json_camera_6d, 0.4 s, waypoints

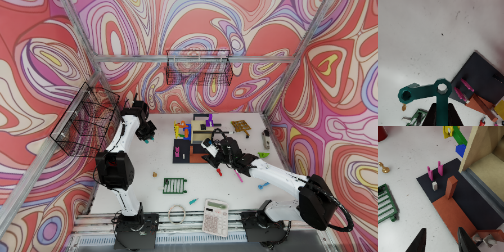R 88 154 826, -66 3 75, 56 -65 52, 35. L -213 59 867, 13 45 88, 79 -59 19, 11. Camera 890, 1 -64 -77
{"right": {"position": [0.088, 0.154, 0.826], "rotation": [-0.501, -0.762, -0.411, 0.560, -0.647, 0.517], "gripper": 0.035}, "left": {"position": [-0.213, 0.059, 0.867], "rotation": [-0.606, -0.669, 0.430, 0.785, -0.590, 0.188], "gripper": 0.011}}

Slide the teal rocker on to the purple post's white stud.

{"right": {"position": [0.026, 0.156, 0.825], "rotation": [-0.489, -0.622, -0.611, 0.366, -0.783, 0.504], "gripper": 0.036}, "left": {"position": [-0.208, 0.075, 0.841], "rotation": [-0.746, -0.462, 0.480, 0.620, -0.744, 0.248], "gripper": 0.000}}
